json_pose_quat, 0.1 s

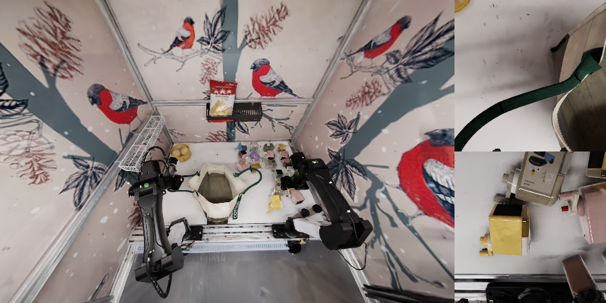R 181 -295 199, 3 0 -100, 1 -100 0, 81. L 210 314 273, 57 -18 -80, -21 -97 7, 35. Camera -120 59 884, 65 -1 -76, -2 -100 0
{"right": {"position": [0.181, -0.295, 0.199], "rotation": [0.000, -1.000, -0.003, -0.017], "gripper": 0.081}, "left": {"position": [0.210, 0.314, 0.273], "rotation": [0.066, 0.944, -0.092, 0.311], "gripper": 0.035}}

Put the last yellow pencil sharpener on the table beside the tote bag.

{"right": {"rotation": [0.000, -1.000, -0.003, -0.016], "gripper": 0.083}, "left": {"position": [0.217, 0.322, 0.284], "rotation": [0.032, 0.938, -0.081, 0.334]}}
